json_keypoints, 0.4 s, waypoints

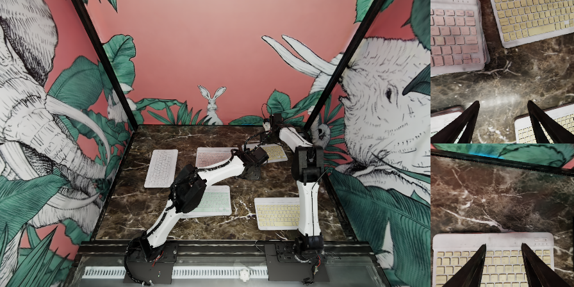R 580 -256 47, 47 7 -88, 15 -99 1, 56. L 326 -110 79, 34 -19 -92, -11 -98 16, 78. Camera -132 60 869, 64 -1 -77, 0 -100 1
{"right": {"points": [524.0, -264.1, 152.8, 574.7, -218.4, 47.0, 586.2, -293.7, 47.4]}, "left": {"points": [284.7, -87.4, 189.7, 320.9, -158.1, 87.4, 331.3, -62.4, 71.4]}}

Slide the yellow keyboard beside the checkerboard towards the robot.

{"right": {"points": [531.8, -261.6, 147.9, 581.0, -215.7, 41.6, 592.4, -290.9, 41.6]}, "left": {"points": [285.1, -88.3, 188.0, 320.9, -158.1, 85.0, 331.3, -62.6, 69.8]}}
